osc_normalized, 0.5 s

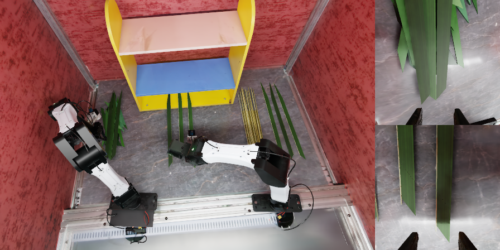R 181 54 57, 31 6 -95, 7 -100 -4, 37. L 255 468 97, -1 -28 -96, 9 -96 28, 30. Camera -150 47 968, 48 3 -88, 1 -100 -2

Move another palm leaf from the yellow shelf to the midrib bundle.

[-0.001, 0.018, -0.008, 0.001, -0.007, 0.000, 0.12, 0.000, 0.000, 0.000, 0.000, 0.000, 0.000, 0.31]
